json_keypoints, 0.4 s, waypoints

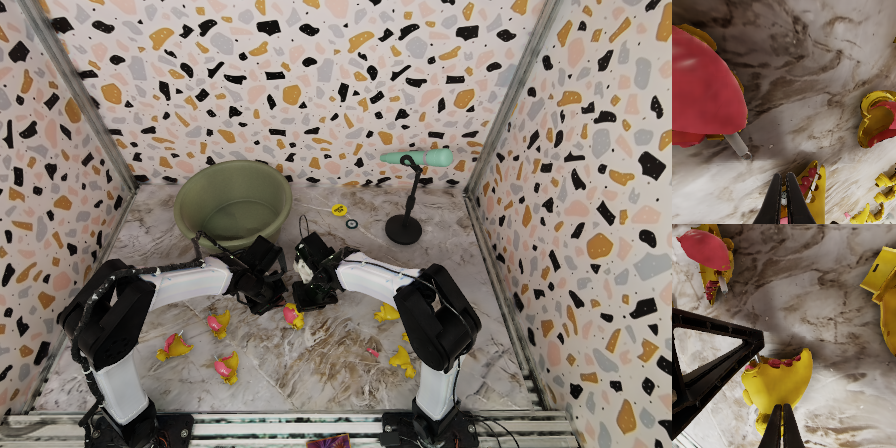R 265 -21 57, 5 41 -91, 34 -86 -38, 2. L 292 35 32, 17 -38 -91, 42 -81 41, 3. Camera -161 -72 876, 65 -4 -76, -2 -100 3
{"right": {"points": [259.3, -70.8, 165.8, 261.4, -11.7, 60.8, 268.7, -30.3, 52.8]}, "left": {"points": [271.8, 80.5, 141.2, 296.5, 25.3, 36.9, 286.7, 44.3, 27.2]}}

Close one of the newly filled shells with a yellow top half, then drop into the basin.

{"right": {"points": [259.4, -63.0, 162.1, 263.0, -3.0, 57.7, 270.4, -21.6, 49.5]}, "left": {"points": [271.1, 80.2, 141.1, 295.6, 26.9, 35.9, 287.2, 43.1, 27.7]}}
